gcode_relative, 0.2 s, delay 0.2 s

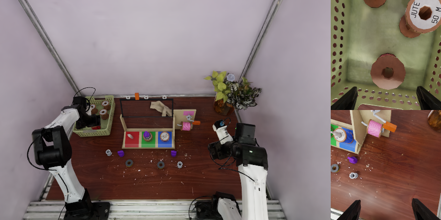R 219 -297 238, 55 18 -82, 31 -95 0, 74. L 447 389 82, 32 8 -94, 20 -98 -2, 85. Camera -112 -68 900, 63 0 -77, -1 -100 -1

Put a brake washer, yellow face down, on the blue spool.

T1 G91 G1 X0.0 Y0.0 Z0.0 A0.0 B0.0 C0.0 S73.8
T2 G91 G1 X0.0 Y0.0 Z0.0 A0.0 B0.0 C0.0 S85.6
